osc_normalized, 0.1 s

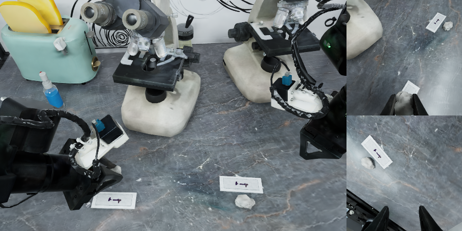R 217 -254 143, 11 12 -99, 71 -70 -1, 46. L 199 114 104, 36 -61 -71, -86 -50 -1, 22. Camera -59 3 553, 66 -1 -75, -4 -100 -2

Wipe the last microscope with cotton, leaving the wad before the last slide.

[0.000, 0.000, 0.000, 0.000, 0.000, 0.000, 0.04, -0.023, -0.005, -0.004, 0.069, 0.022, -0.088, 0.68]
